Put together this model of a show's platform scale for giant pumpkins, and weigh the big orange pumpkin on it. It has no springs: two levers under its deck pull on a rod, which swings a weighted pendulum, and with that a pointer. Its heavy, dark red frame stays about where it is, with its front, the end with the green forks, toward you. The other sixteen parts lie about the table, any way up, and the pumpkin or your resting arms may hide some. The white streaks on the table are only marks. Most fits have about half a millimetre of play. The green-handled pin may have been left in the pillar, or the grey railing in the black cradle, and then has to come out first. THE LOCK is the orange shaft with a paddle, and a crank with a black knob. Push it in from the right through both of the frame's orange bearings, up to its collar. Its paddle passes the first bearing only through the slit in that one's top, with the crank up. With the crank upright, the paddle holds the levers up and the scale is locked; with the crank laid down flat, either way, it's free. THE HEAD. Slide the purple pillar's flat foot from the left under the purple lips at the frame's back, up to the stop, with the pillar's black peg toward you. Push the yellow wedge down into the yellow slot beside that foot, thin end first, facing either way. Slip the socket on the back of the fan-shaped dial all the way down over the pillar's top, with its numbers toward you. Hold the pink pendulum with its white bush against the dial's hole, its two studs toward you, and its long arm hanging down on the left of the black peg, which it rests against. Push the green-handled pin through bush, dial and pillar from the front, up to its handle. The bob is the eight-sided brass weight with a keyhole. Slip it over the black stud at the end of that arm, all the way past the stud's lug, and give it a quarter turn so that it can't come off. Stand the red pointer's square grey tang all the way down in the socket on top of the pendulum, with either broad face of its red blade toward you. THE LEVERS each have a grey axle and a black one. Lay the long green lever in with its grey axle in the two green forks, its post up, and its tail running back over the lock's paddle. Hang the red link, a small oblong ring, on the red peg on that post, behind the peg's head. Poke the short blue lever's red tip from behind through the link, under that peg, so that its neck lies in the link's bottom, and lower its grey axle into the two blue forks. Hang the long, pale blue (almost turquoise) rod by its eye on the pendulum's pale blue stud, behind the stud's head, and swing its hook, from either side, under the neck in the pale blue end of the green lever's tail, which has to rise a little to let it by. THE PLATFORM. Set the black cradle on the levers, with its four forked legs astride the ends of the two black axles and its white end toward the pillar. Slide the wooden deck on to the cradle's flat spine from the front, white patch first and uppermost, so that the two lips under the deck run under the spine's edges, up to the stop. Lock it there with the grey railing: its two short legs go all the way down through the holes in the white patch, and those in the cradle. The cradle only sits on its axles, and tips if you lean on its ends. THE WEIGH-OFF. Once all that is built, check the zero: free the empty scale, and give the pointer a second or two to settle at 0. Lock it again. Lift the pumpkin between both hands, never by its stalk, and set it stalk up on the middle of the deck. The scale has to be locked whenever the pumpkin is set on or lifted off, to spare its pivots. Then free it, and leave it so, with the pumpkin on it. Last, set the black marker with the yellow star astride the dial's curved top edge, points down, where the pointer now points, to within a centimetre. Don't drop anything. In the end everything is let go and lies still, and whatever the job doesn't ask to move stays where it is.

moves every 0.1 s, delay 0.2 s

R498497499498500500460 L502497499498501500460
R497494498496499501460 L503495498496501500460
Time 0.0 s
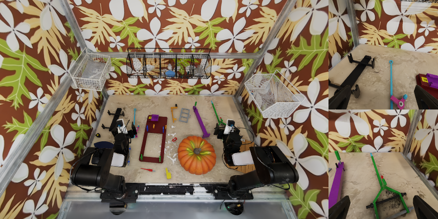C551 R601690370518521596598492483093 L439687368483516597598494518093

R495488497493498501460 L504489497493502500460
R494485497491498502476 L506484497491503500476
R493485497487498503485 L508484497487503499485
R491490495483498503500 L509489496483504499500
R489494492479497503500 L510494493478505500500
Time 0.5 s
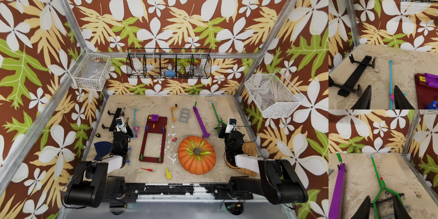C551 R601683369517523596598492484031 L440681367484520597598495517031

R488495489477497503500 L510497490475505500500
R488493487475496504500 L511494487473505500500
R488490485474496504500 L512492485472506499500
R487486482472496504500 L512489482470506499500
R485484479471496505500 L512487480469506499500
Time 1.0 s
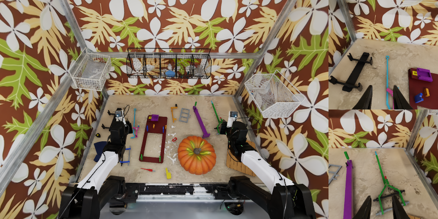C551 R597674368513542590599493489030 L443672366489541591599498513030

R485482476470496505500 L512487478468506499500
R485484475468496505500 L512489476467506499500
R485486473467495505500 L512491474467506499500
R485486471468495505500 L512489472468506499500
R487488470471496504500 L511490473471506499500
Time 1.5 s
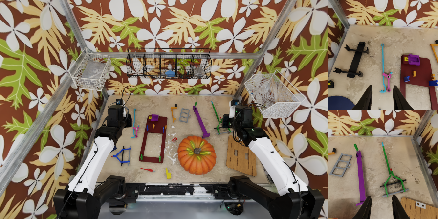C551 R592660365506567574600496496030 L447660363496567574600500506030

R488491471474496503500 L509492473474505500500
R492498475481498502500 L506499477481503500500
R496503480487499502500 L504503481488502500500
R498505484492499501500 L502504485493501500500
R498501490495500501500 L502501491496501500500
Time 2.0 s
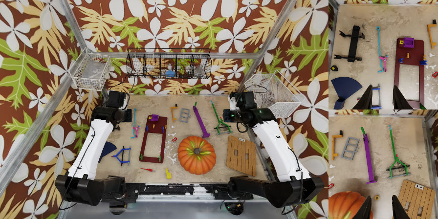C551 R588655360500583556600499500030 L450656358500584554600500501030

R498498494 L502498495
R499497496 L502497497
R498496498 L501496499
R498498500 L501496500
L501498500
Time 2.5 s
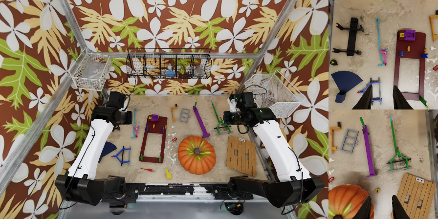C551 R588656357500585553600500500030 L450656356500586551600500500030

hold
hold
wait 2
R497506512504498500500
R493514522508498501500
R489523533511497501500
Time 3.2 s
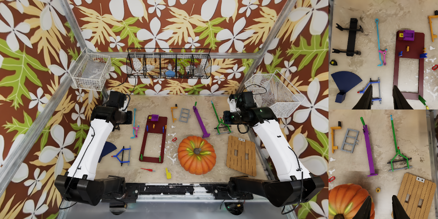C551 R588656357500585553600500500030 L450656356500586551600500500030

R486528538512496501500
R486525544515496501500
R490514535513497501500
R490513535514497501500
R489513537515497501500
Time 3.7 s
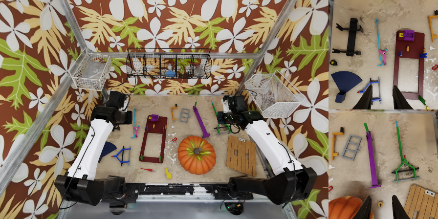C551 R583667368497580560600502503030 L450656356500586551600500500030

R487521541516496501500
R490518532512497500500
R490515534514496500500
R489512537516496500500
R487518541517496500500
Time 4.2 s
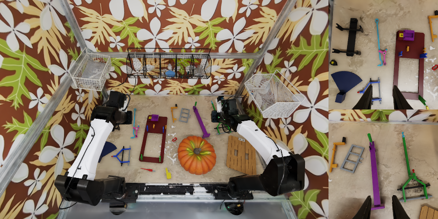C551 R580674379494572569600503506030 L450656356500586551600500500030

R490515531513497500500
R490513531514497500500
R489510534516496500500
R487516539517496500500
R490515528513496500500
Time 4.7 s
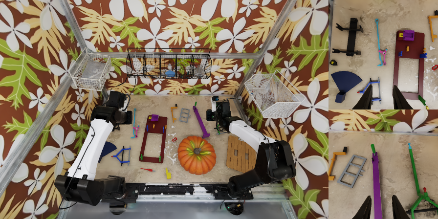C551 R576682390491564576600503509030 L450656356500586551600500500030

R490513528514496500500
R490509531517496501500
R488514537518496501500
R490512527514497500500
R490507525514497500500
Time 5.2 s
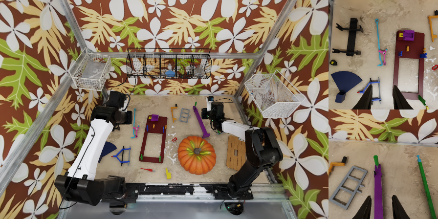C551 R572692403487553584599503513030 L450656356500586551600500500030

R490499526516497500500
R491499527515497500500
R492501525513497500500
R493496521513497500500
R494492519512498500500
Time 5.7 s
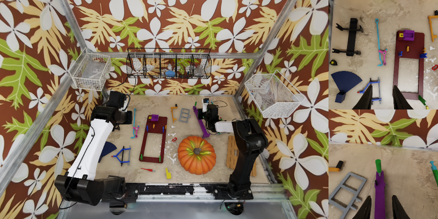C551 R569701411485546588599502516030 L450656356500586551600500500030

R495492516510498500500
R496493514508499500500
R497495512507499499500
R497497511506499499500
R497499510505499499500
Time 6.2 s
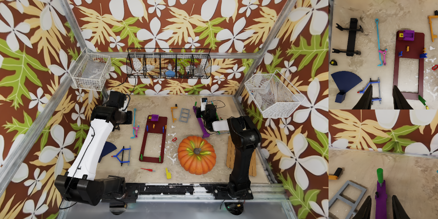C551 R567701416484539591599502517030 L450656356500586551600500500030

R498499508504499499500
R499497506504499499500
R499497504504499499500
R499497503504499499500
R500497502503499499500
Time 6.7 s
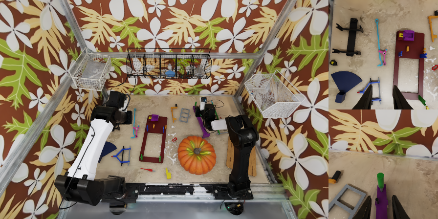C551 R566702419483538591598502517030 L450656356500586551600500500030

R500497502503499499500
R500498502503499499500
hold
hold
hold
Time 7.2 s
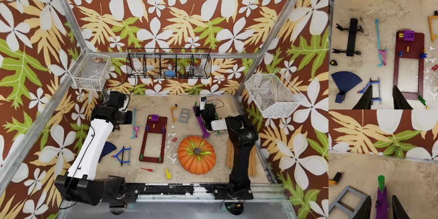C551 R566701419482535592598501518030 L450656356500586551600500500030

hold
hold
R501501499
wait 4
R499506505
R497509510498500499500
R497509511
R498507512
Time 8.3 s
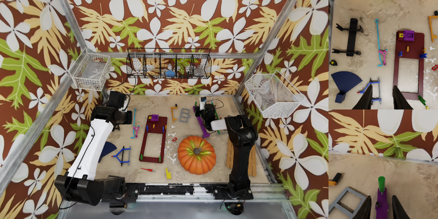C551 R566702420482535592598501519030 L450656356500586551600500500030

R500506511
R501507511
R501508510
R500507507
R499506507
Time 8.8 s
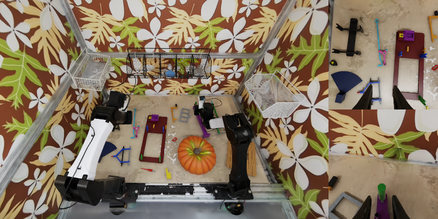C551 R565703425482535592598500519030 L450656356500586551600500500030

R500506508
R500506508
R500506505
R501505503
R501504502
